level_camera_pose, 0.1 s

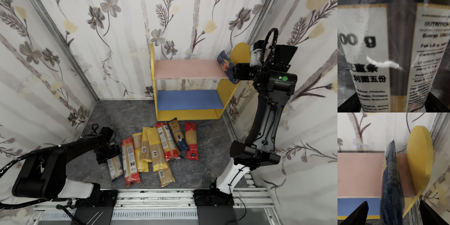R 353 312 532, -3 37 93, 100 0 3, 71. L -353 787 269, 1 100 -2, 87 0 50, 85. Camera 800, 1 77 64, 100 -1 0
R588578383497537593600500503071 L412697317501600498587500550085

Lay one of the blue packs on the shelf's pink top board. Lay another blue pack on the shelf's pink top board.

R588574380496534594600500504072 L412697318500600499586500550085
